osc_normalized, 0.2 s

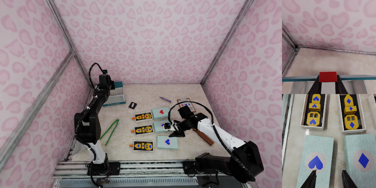R 189 -131 108, -3 57 -82, 100 4 0, 40. L 555 317 230, 87 12 -49, 14 -99 0, 22. Camera -112 66 893, 64 0 -77, -1 -100 0

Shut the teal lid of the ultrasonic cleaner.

[0.000, 0.000, 0.000, 0.000, 0.000, 0.000, 0.14, -0.047, -0.008, -0.019, 0.006, -0.013, 0.000, 0.56]
